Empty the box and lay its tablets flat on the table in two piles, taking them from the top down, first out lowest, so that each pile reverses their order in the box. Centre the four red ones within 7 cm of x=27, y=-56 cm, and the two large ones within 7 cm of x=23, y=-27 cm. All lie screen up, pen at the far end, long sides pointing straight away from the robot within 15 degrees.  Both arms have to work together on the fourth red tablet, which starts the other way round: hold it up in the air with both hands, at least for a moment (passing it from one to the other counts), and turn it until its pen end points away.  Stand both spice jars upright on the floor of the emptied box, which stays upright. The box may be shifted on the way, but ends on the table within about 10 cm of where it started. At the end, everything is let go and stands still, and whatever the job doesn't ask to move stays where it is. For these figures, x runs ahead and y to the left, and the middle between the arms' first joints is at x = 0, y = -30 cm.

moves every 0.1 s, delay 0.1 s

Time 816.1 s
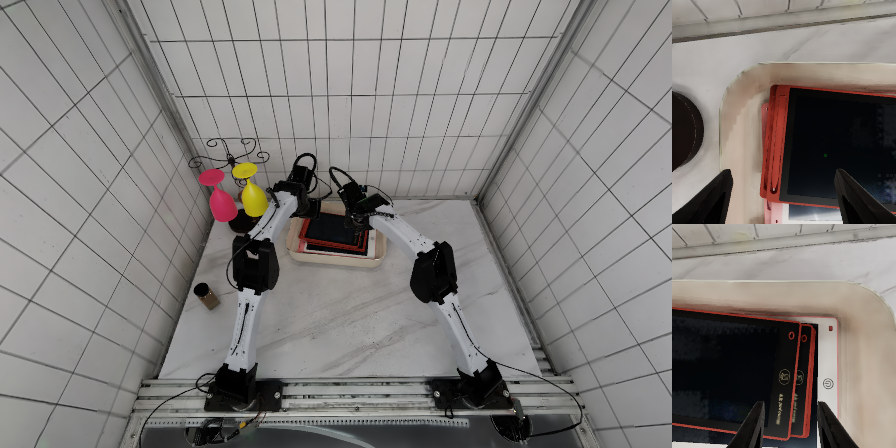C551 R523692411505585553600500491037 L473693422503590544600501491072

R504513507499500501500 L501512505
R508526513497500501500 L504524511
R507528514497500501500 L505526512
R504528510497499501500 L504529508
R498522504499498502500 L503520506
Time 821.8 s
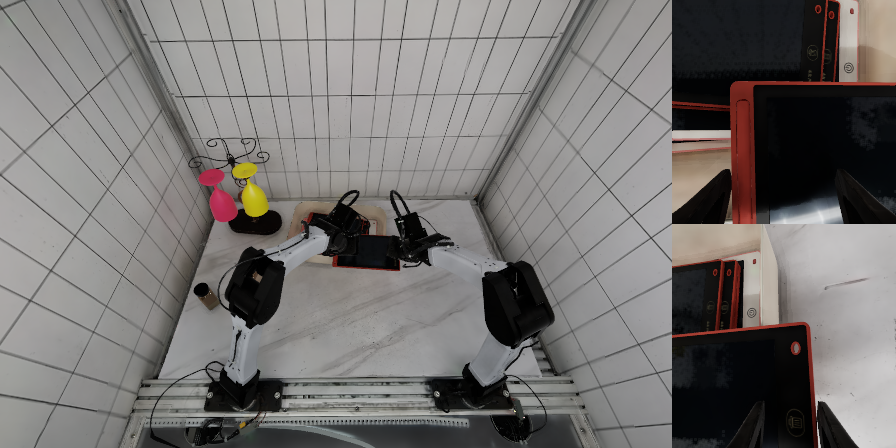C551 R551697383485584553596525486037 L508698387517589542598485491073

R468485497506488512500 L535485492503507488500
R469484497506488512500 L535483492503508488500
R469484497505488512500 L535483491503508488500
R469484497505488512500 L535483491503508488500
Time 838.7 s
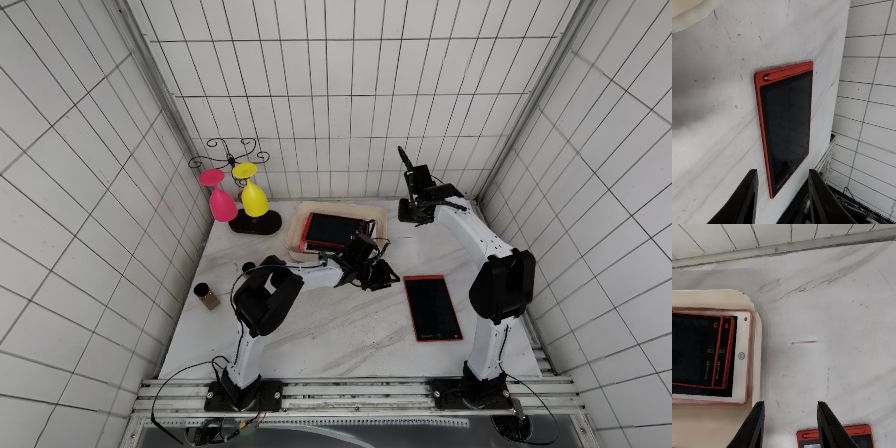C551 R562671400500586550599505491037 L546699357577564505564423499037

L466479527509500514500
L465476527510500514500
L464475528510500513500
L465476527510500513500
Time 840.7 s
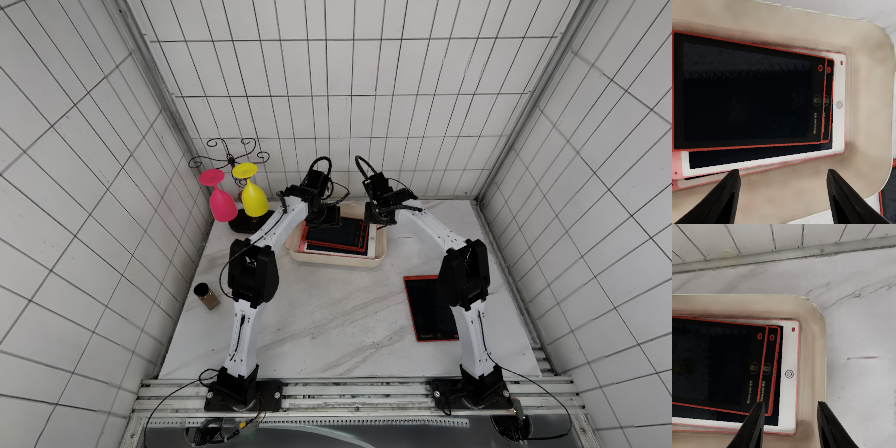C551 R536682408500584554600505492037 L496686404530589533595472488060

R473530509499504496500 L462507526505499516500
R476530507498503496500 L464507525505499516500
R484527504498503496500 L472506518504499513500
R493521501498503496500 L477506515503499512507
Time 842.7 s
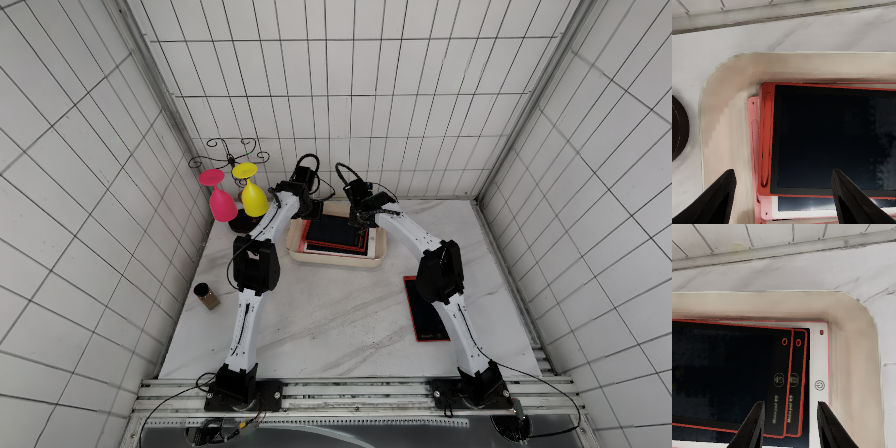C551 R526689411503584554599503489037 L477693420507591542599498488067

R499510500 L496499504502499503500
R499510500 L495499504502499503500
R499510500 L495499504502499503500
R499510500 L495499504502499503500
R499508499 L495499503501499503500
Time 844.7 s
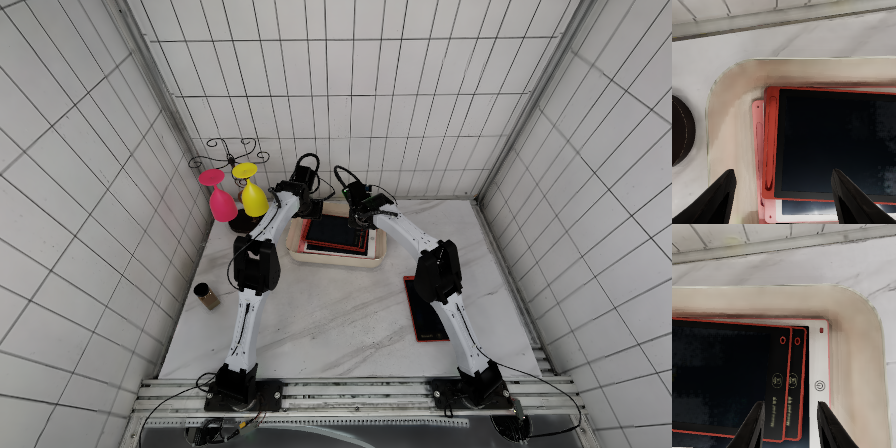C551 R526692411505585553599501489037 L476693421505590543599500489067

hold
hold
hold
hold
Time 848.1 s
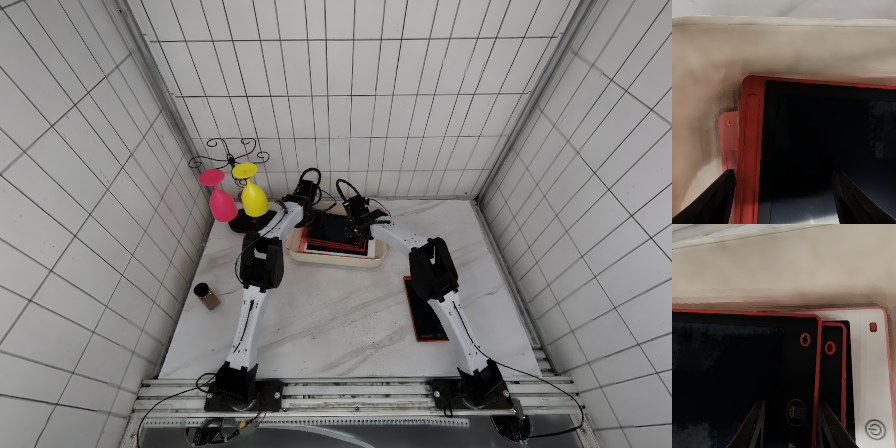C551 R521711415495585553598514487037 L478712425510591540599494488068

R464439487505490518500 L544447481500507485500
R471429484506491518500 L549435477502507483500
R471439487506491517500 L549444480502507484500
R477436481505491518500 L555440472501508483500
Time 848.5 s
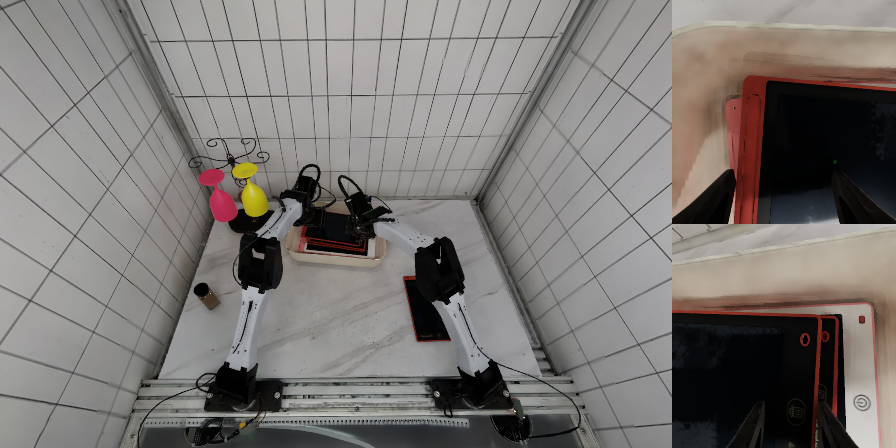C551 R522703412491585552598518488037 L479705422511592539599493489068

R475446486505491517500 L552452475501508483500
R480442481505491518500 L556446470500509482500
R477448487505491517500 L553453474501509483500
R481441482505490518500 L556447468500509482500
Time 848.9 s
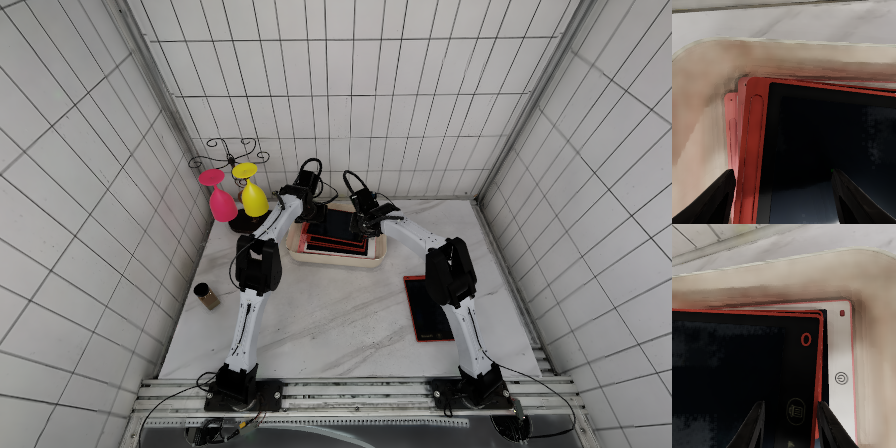C551 R525696407489585552597520488037 L482697419512591540599491490068

R477447487506491517500 L552454472500509483500
R484449479506491516500 L557456463500509483500
R480455484506491515500 L554463467500509484500
R486456478506491515500 L559463460500509485500
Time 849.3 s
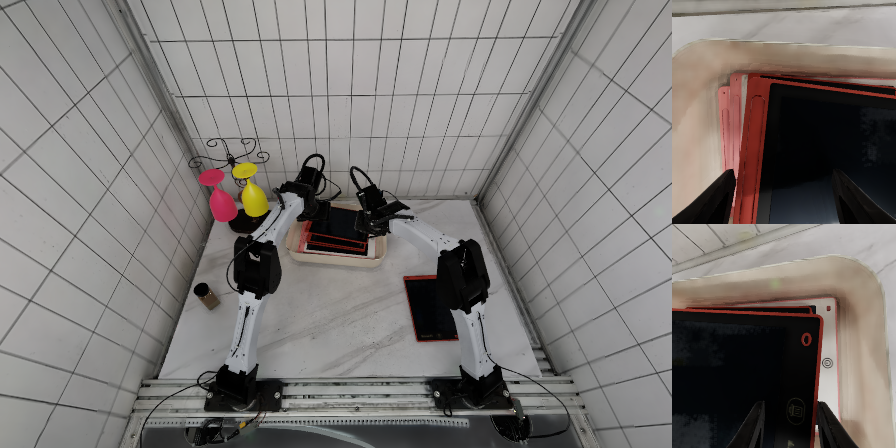C551 R528689403488584552597522487037 L485690414514591540599489490068

R488454480507491515500 L560461462501508485500
R484458483507490515500 L555465466501508485500
R486461482508490515500 L557470463502507485500
R488469477508490515500 L558476458502507486500
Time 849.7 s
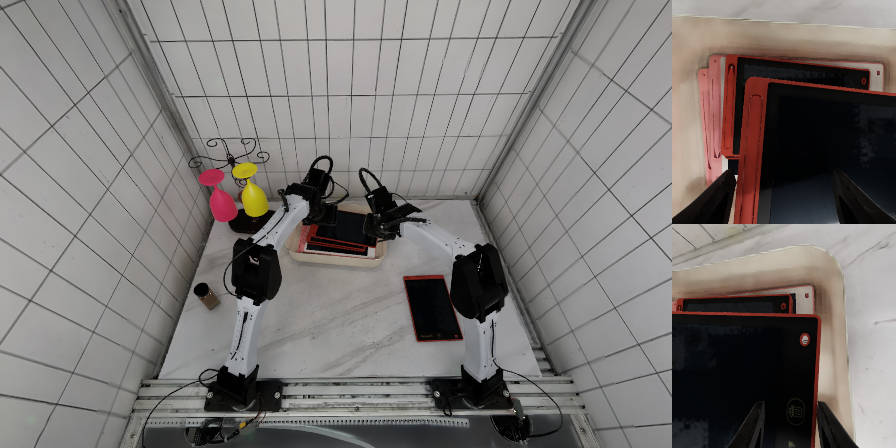C551 R534686397488585551596522486037 L491686407516591538599487489068

R490474474507489515500 L560480457502507486500
R494472475508489515500 L562478458504507486500
R494470478510489516500 L562476461506505485500
R490470480511489516500 L558475464506505485500
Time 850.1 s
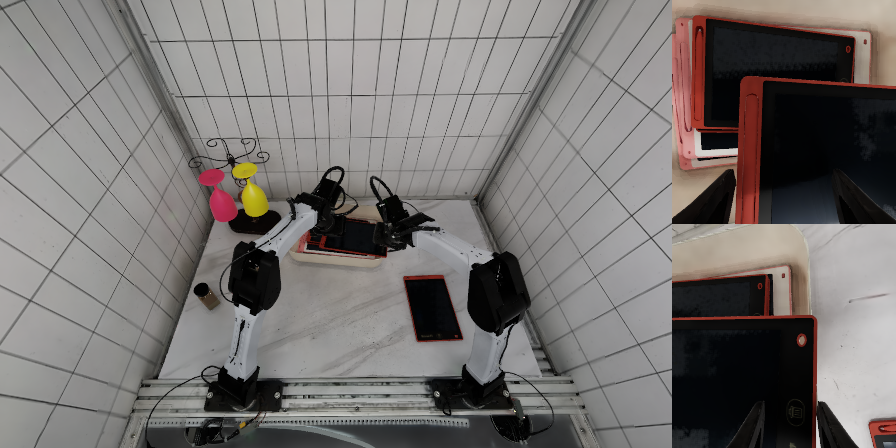C551 R543688386489586549596521484037 L500689394516592535598487488068

R484479487511489515500 L551483474506505485500
R476487497511489515500 L544490484506504484500
R471493501510489515500 L540495489506504484500
R470488503509489515500 L538489492506505485500
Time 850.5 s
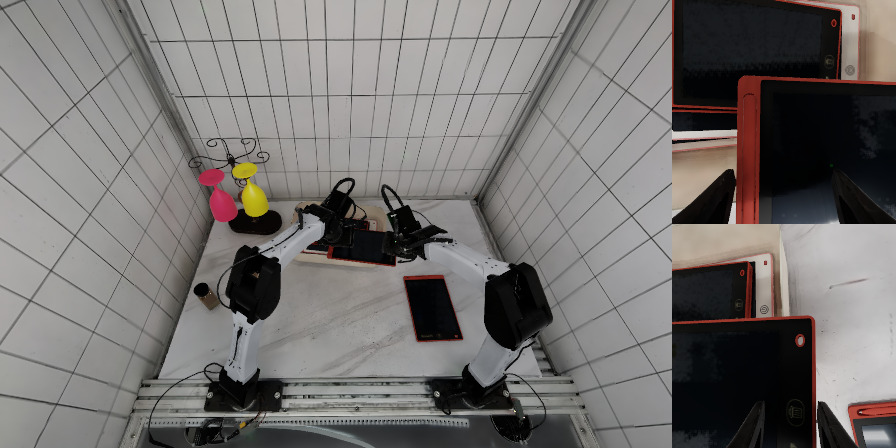C551 R548690381489586550596522485037 L504693388516592535599487489068

R470485504509489515500 L539483494507505485500
R470484504509489515500 L539480495508506484500
R471487502508489515500 L539483494507506484500
R471487501508489514500 L539482492506506484500
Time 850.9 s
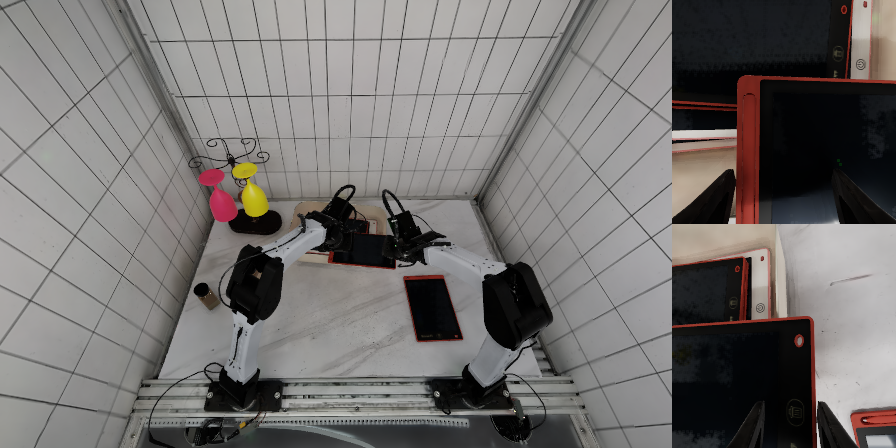C551 R548694381488585552596523485037 L504698388515592536599488490068

R471486501508489514500 L540479493506506484500
R472487500507489514500 L540482492505507485500
R472487499506489513500 L540485490505507485500
R472487498506489513500 L540487489504507485500
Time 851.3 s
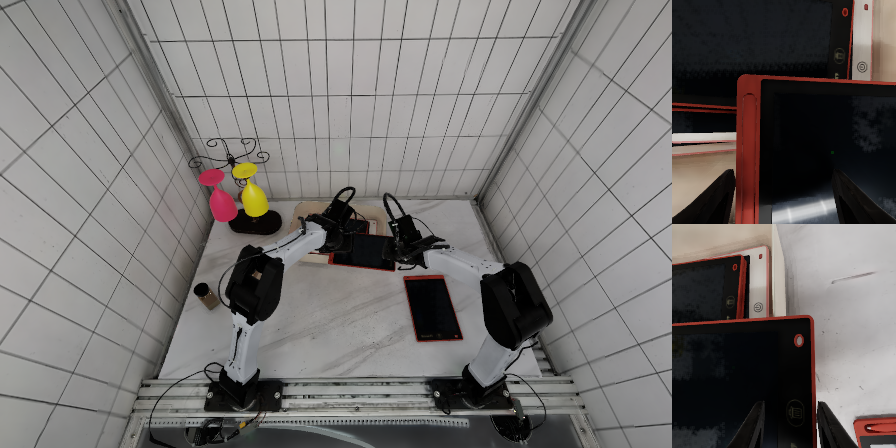C551 R548696381487583553596524486037 L504698388515591538599488490068

R472485498505489513500 L540487488503508485500
R472485497505489512500 L540486488502508485500
R472485497504489512500 L540486488502508485500
R472485497504489512500 L540486487501508485500
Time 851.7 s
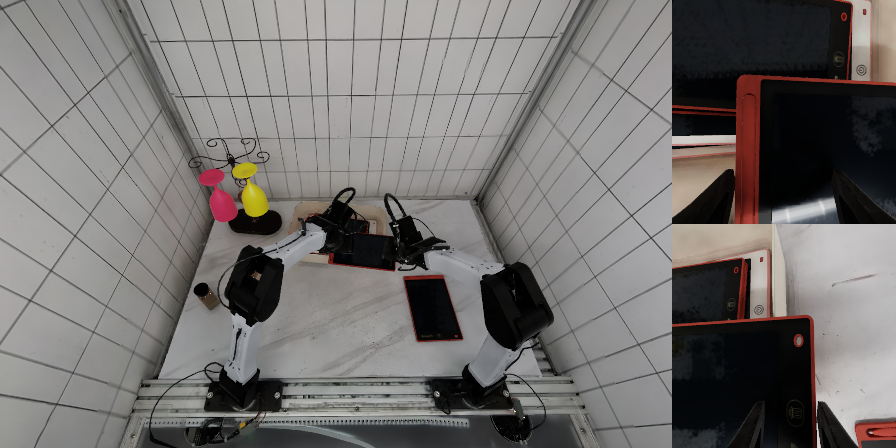C551 R548697382486583555596525486037 L505698389515590540599488490068

R472485497504489512500 L540486487501508485500
R472485496504489512500 L540486487501508485500
R472486496504489512500 L539486487501508485500
R472485496504489512500 L540486487501508485500
R483489494502491509500 L527489488501506488500
R495493492500493506500 L514492490500504491500
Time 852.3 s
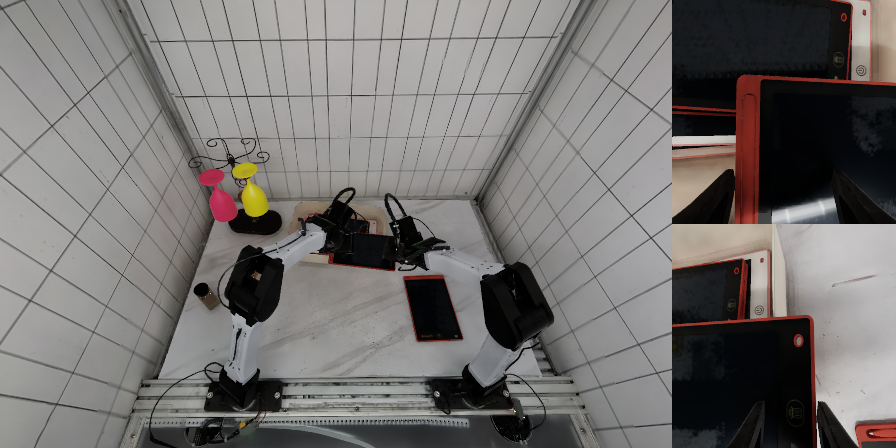C551 R548697382486582555596525486037 L505698389516590540599487490068

R506497490499495503500 L503495491499502494500
R516500488498498500500 L491498492498500498500
R516480489 L490477493
R513458491 L491457492
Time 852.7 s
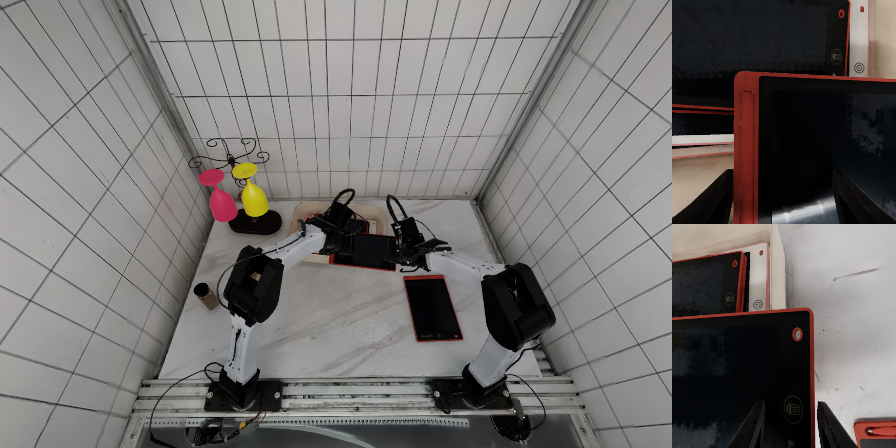C551 R549698380485583553596526487037 L505699388517590540598486490068

R514450502499498497500 L494453488502495492500
R514447514501497495500 L499454485506490485500
R518459520499497492506 L502465479508486481500
R523475520496498489506 L507476479508484478500
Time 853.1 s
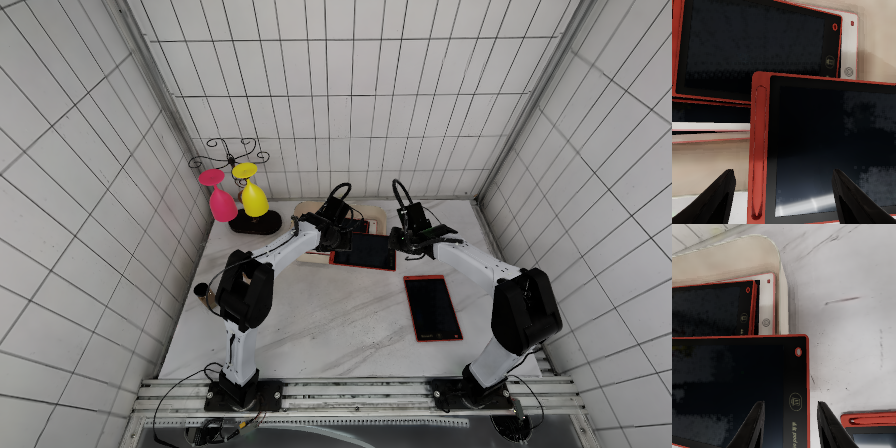C551 R552680386486581557596525488038 L502689384519588543598481496068

R524488520493498487508 L513483484510483476494
R524490519492498486505 L518483485511483475494
R523483518493497486506 L519479488513482474495
R523477518494497487500 L518476492514481474500
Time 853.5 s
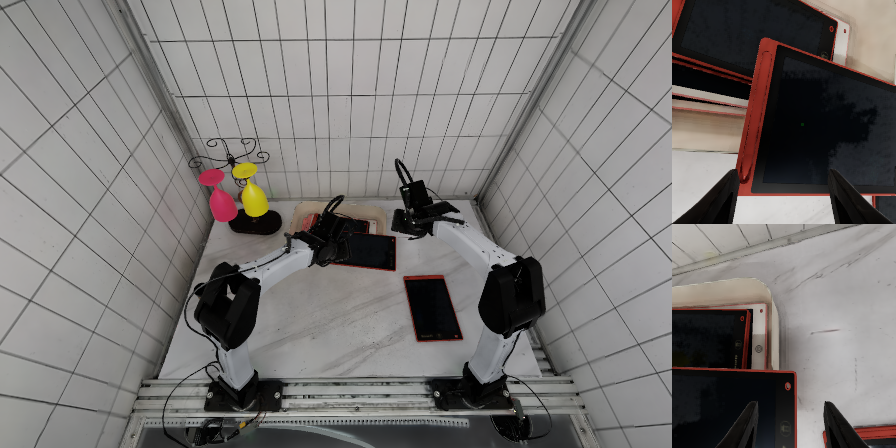C551 R556676396494584554598515487047 L504691377526584549594467507062

R519485507495498490500 L517476493515480473500
R515495497495498493500 L515477493515480473500
R511505488494498495500 L514479492514480473500
R509505491495498496500 L514479493514480473500
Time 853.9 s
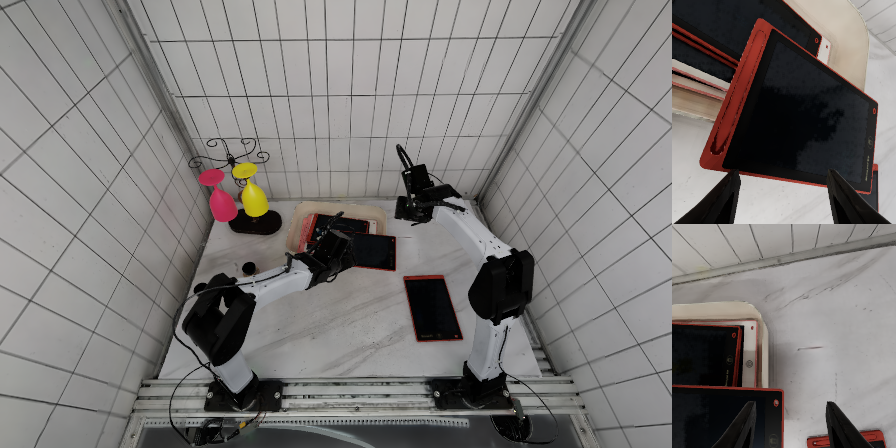C551 R560670401500584554599508487049 L509691372531573560584449518061

R507502493497498498500 L514479494515479472495
R506501495498499498500 L513480494515479472495
R506501496 L511481494514479472495
R506501496 L509482495514479472500
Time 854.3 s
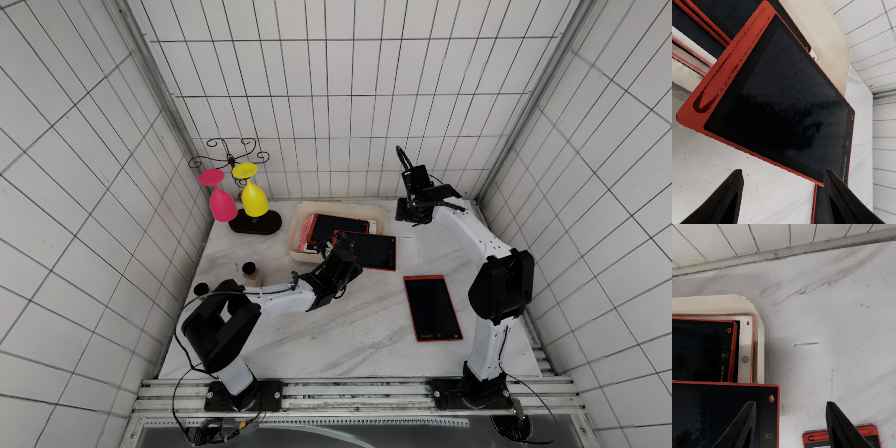C551 R560671400501585552599506487049 L513692367533561572570433525056

R506501496 L508487496514479472500
R505501496 L507495495513479473500
R505501496 L505501495512479473500
R505501496 L504500495512479473500
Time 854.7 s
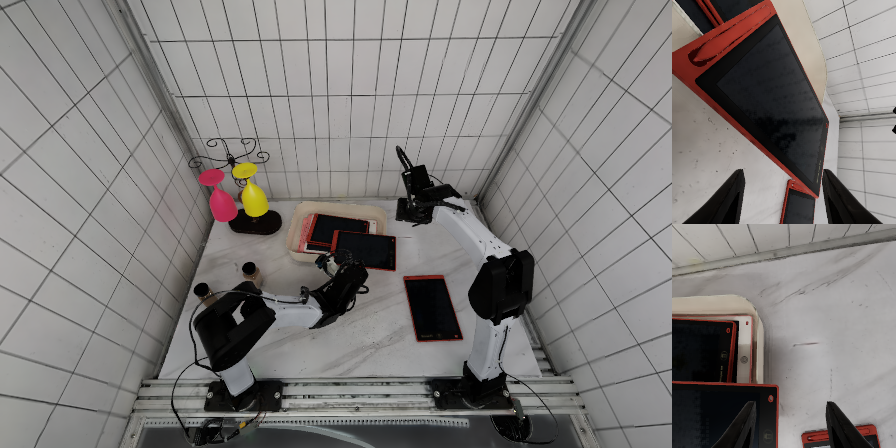C551 R561671400502585552599506487049 L518693364531546583550418527054

R504501496 L502498498512479472494
R504501496 L501498498512479472494
R504501496 L498501500512479472495
R504501496 L497502501512479472500
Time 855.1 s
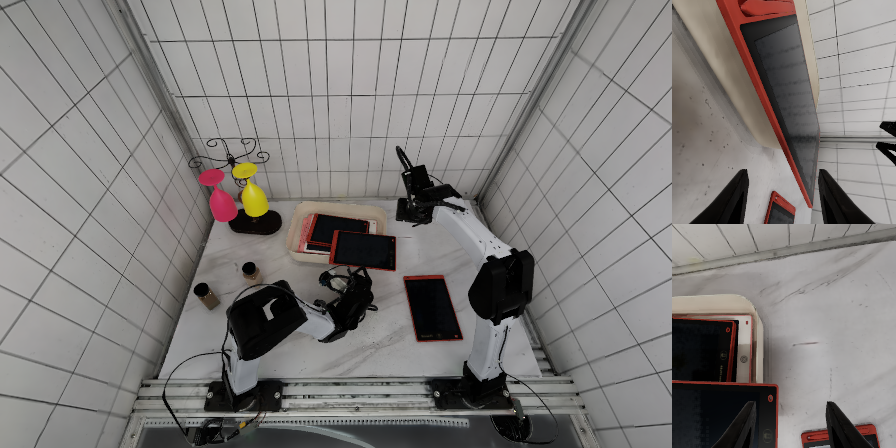C551 R561671400502585552599506487049 L521698363523533592529408526048

R504501496 L497496509512485477500
R504501496 L498488516512490481500
R503501496 L499483523512495485500
R502500496 L500484526512497489500
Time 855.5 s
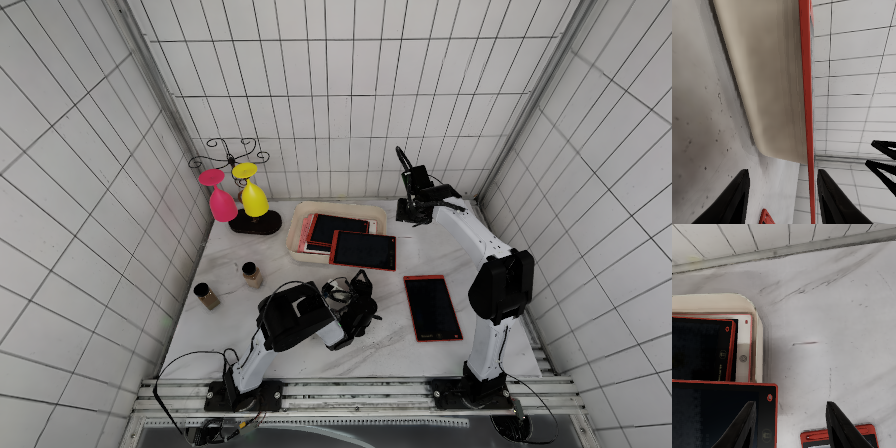C551 R561671400502586551599505488049 L522703364515521596512403520047

R501498497 L501488528511498493500
R501497498 L503490526511501495500
R500496499 L504490516508502496492
R500496499 L503490507506503497492
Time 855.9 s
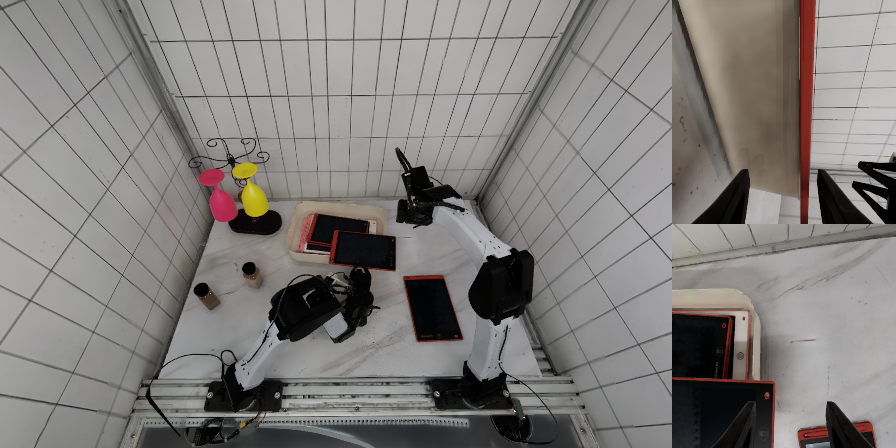C551 R561672399502586550599504488049 L521702374511512599505401511045

R500496499 L503490500504503497495
R500496499 L504491499503503498500
R500496499 L503494499502503498500
R500495500 L503495498502503499500
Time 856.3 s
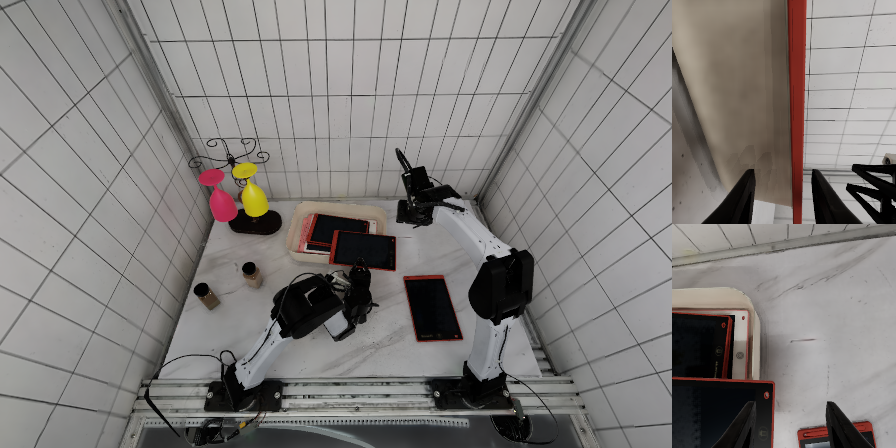C551 R561672399502587550599504488049 L521701375511509599504400508038

R500495500 L503496498501503499462
R500495500 L502496498501503499462
R500495500 L502497498501503499484
R500495500 L501506497498503503500
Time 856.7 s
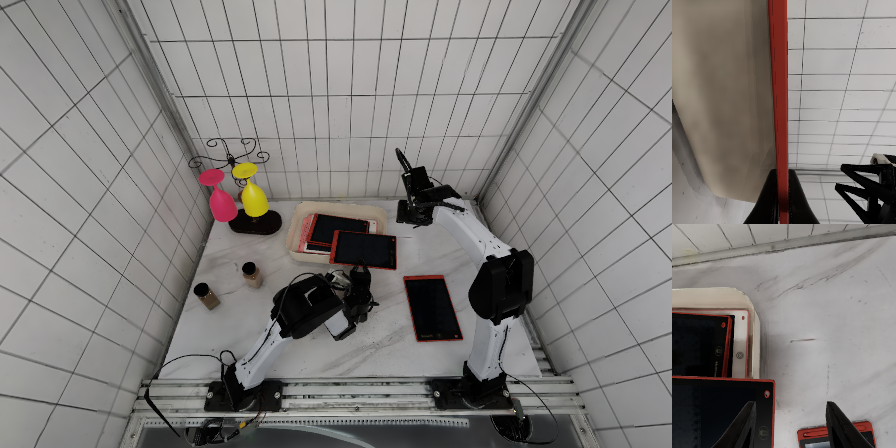C551 R561672399502587550599504488049 L522698375512505599500400505005

R500495500 L501506497498503503500
R500495500 L501506497498503503500
R499495500 L501499495498503503497
R499495500 L501493493498503503497
R499495500 L501489492498503503497
R499495500 L500486492499503503497
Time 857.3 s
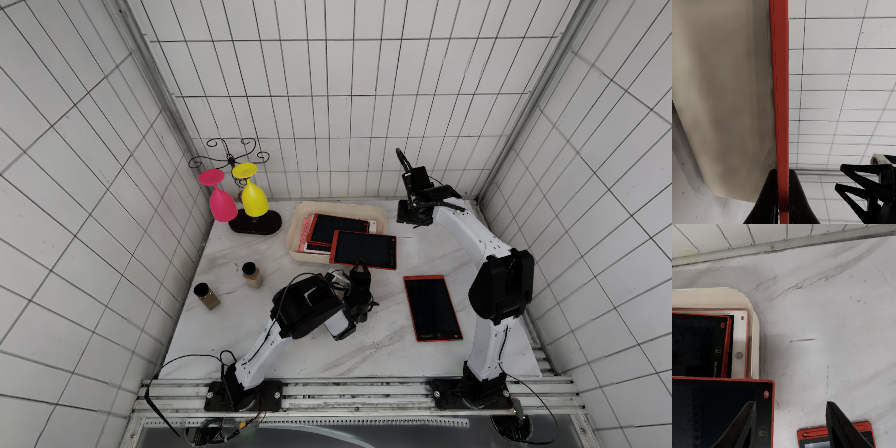C551 R562672399503587550599504488049 L522698375512506599501400506005

R499495500 L500485493
R499495500 L500483493
R499496500 L501482493
R499496500 L501480493
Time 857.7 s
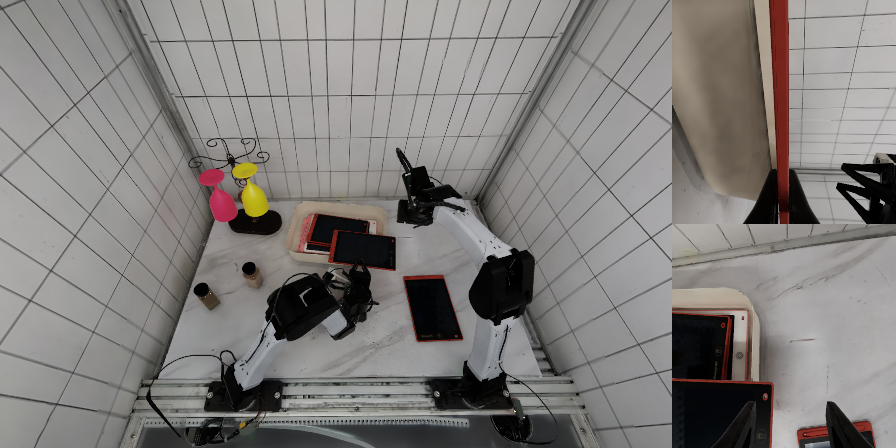C551 R561672399502586550599504488049 L521697375512508599504400508005

R499498500 L502478493
L501479493502502498497
L501480494502501497497
L500481496502501496497
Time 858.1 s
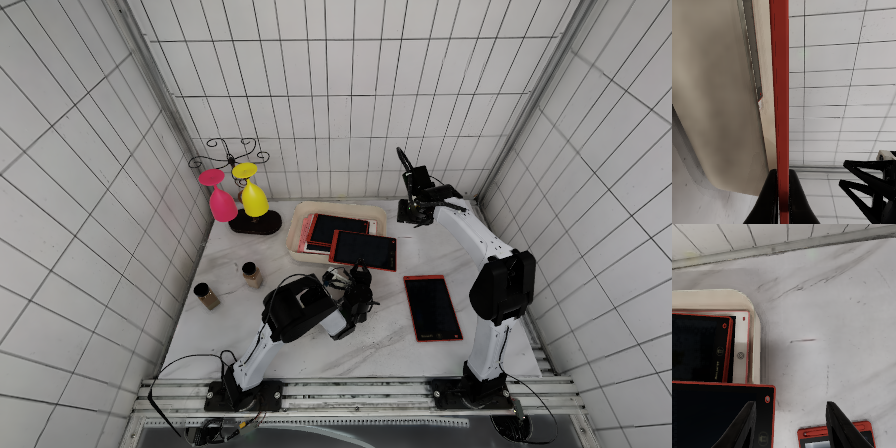C551 R561671399502586551599504488049 L522696374513510599506401509005

L500481496503501496497
L501482496503501496497
L501482496503501496497
L501482496503501496497
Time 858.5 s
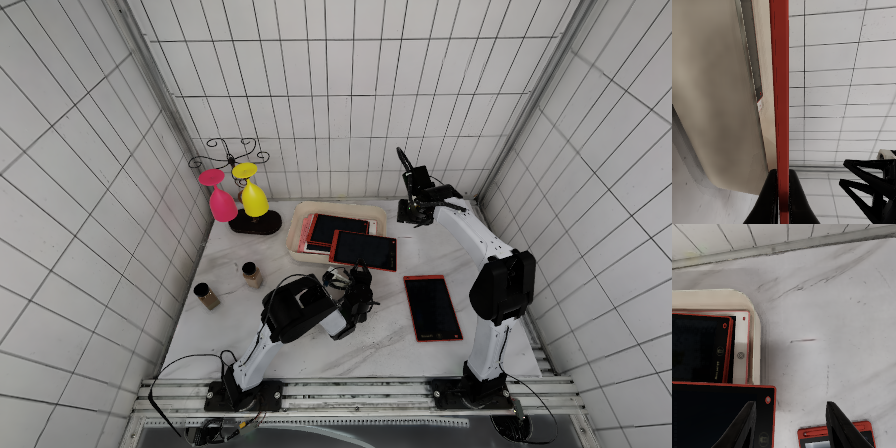C551 R561671399502586551599505488049 L522695373513510599507401509005

L501482496503501496497
L501482496503501496497
L501482497503501496497
L500482497503501496497
L500485499503501496497
L499489499502500497497
L500490500502500497497
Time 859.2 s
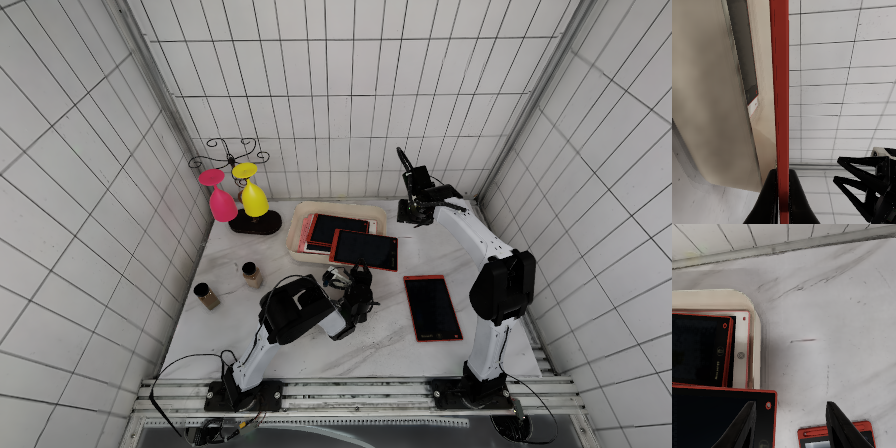C551 R561671399502586551599505488049 L522693373514509599506401509005

L500490500502500497497
L500490500502500497497
L500490500502500497497
L500490500502500497497
L500490500502500497497
L500492500502500497497
L500495500
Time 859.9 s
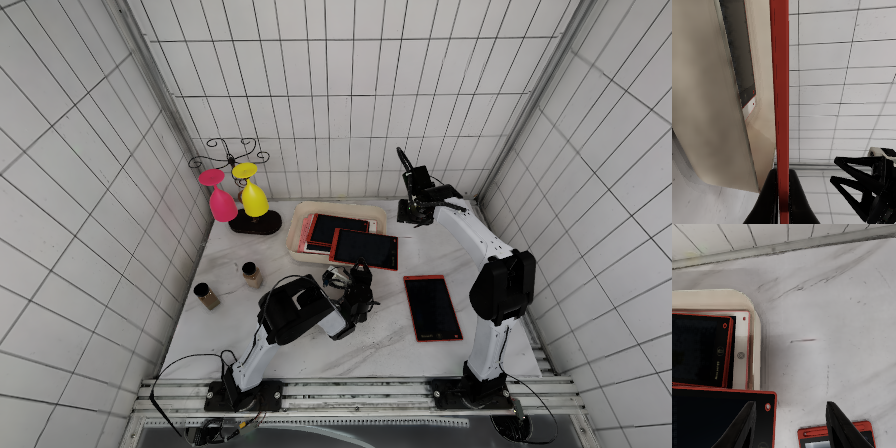C551 R561671399502586551599505488049 L522692373514508599505400508005

L500498500
hold
hold
hold
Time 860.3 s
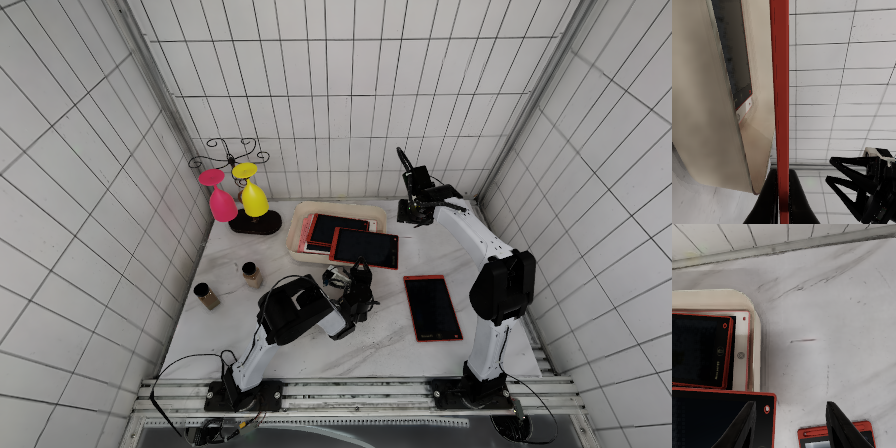C551 R561671399502586551599505488049 L522691373514507599504400507005

hold
hold
hold
hold
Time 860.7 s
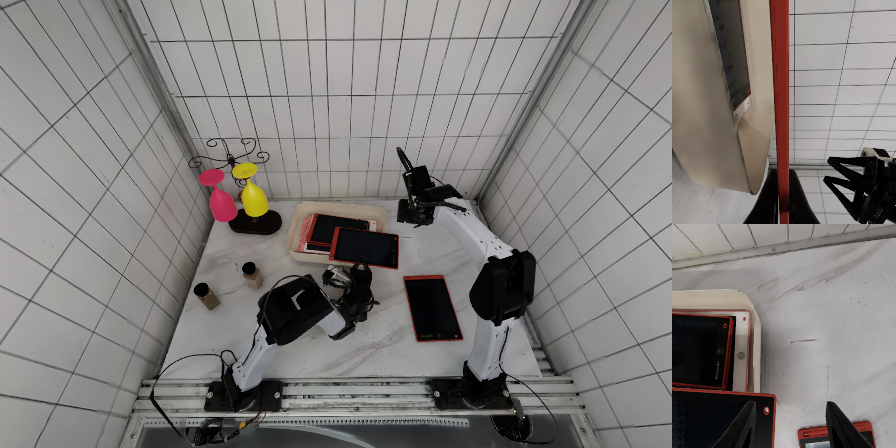C551 R561671399502586551599505488049 L522690373514507599503400506005

L500502499
hold
L510502494498509502497
L521503489496517504497
L530501484495523505497
L537499482495527505497
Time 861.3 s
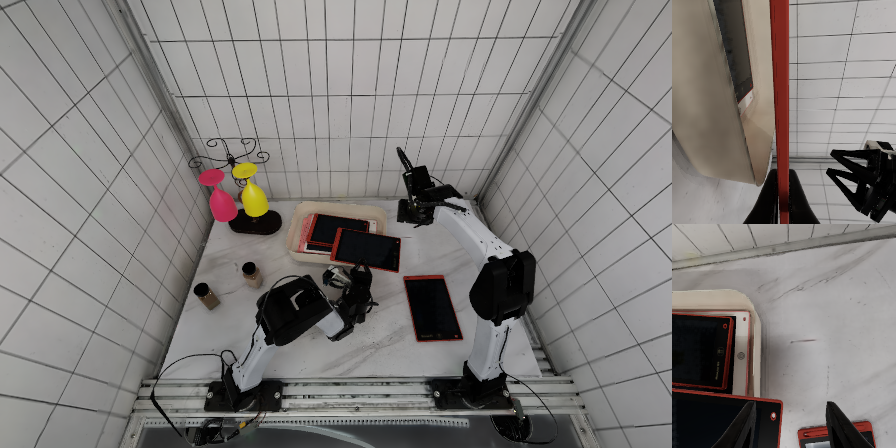C551 R561671399502586551599505488049 L524691371521509597505400508005

L539500480494529506497
L540503479494530508497
L539505478493530509497
L539505478493530508497
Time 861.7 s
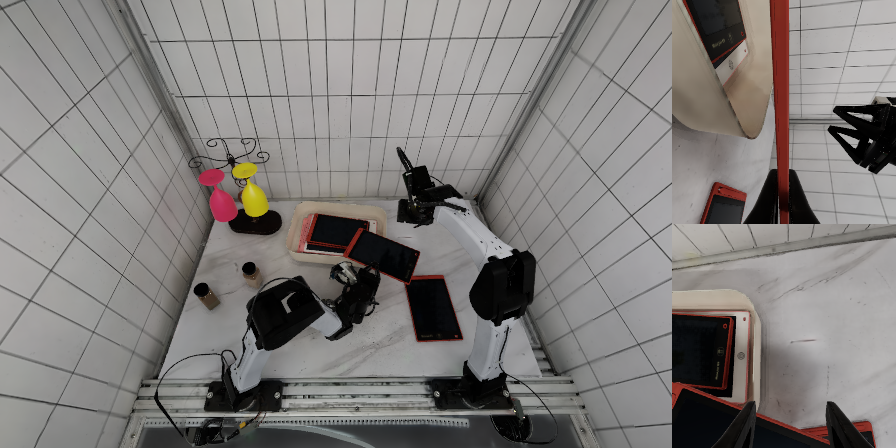C551 R561671399502586551599505488049 L536690365547515587513401510005

L539504478493530508497
L539502479494530507497
L540498480494530506497
L539495481495530505497
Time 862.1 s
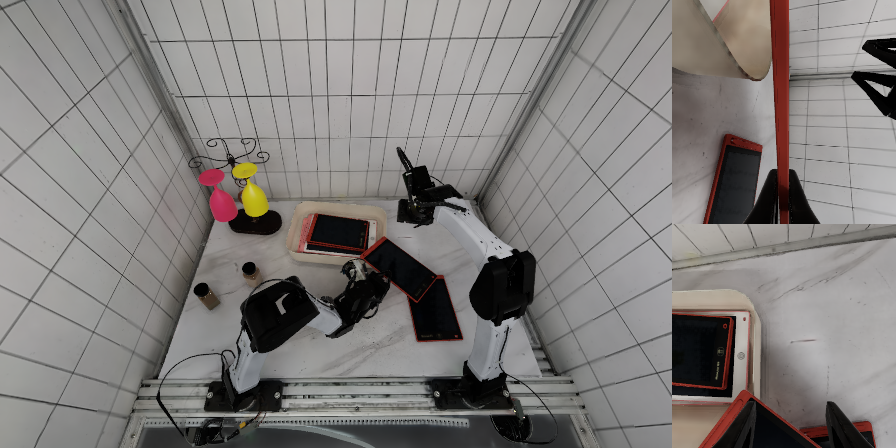C551 R561671399502586551599505488049 L547693358569526568524404512005

L538495481495530505497
L537495481495530505497
L536499479494530505497
L535503479494530505497
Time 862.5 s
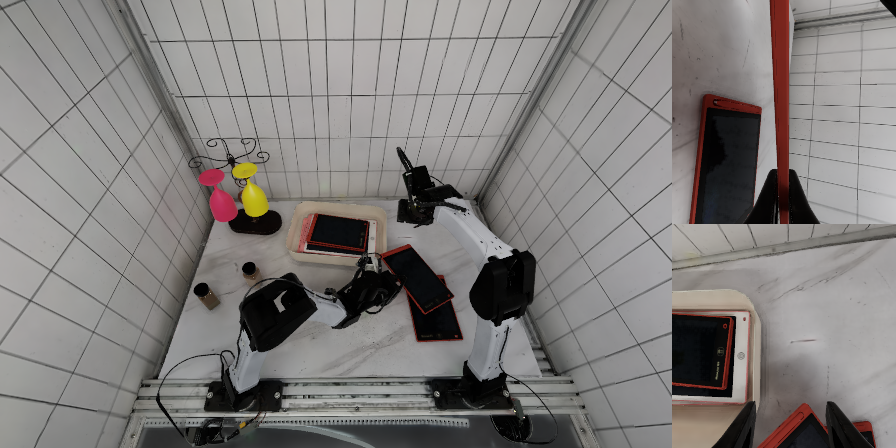C551 R561671399502586551599505488049 L557691353582531549530405510005

L533512478493530507497
L532522478493530508497
L528532479492530510497
L524537479492530510497
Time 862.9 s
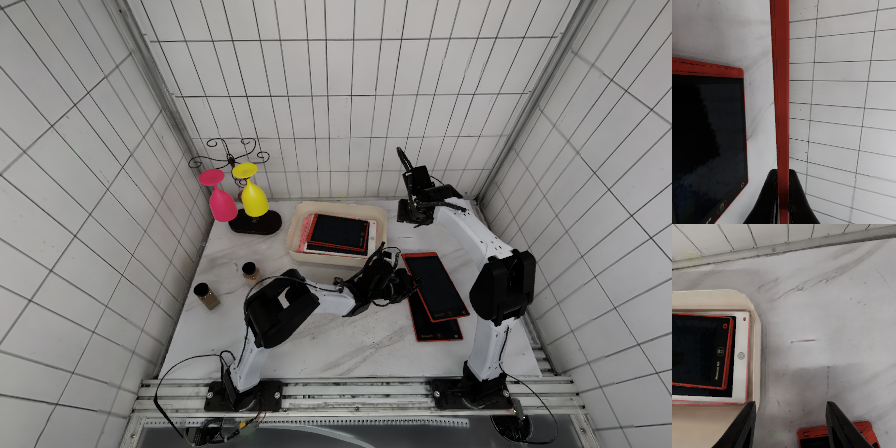C551 R561671399502586551599505488049 L568690348591535523535406504005

L514542485493522508497
L506545489495514505497
L500543493496508503497
L500537497497505502497
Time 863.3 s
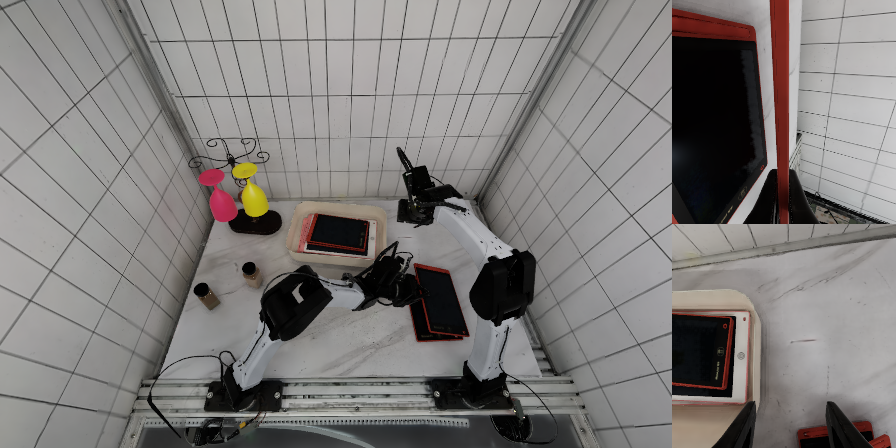C551 R561671399502586551599505488049 L572702343590543502543410502005

L500524500499503500497
L500515502
L499513503499501500514
L498514502499501501512
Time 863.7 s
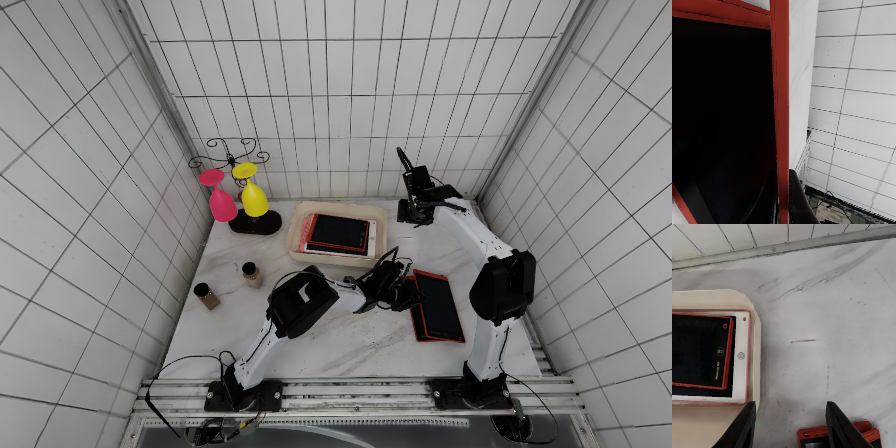C551 R561671399502586551599505488049 L573706343591542501542409501006

L498520502498501504518
L497526502498501507509
L498531502497501510515
L498534502497500511510
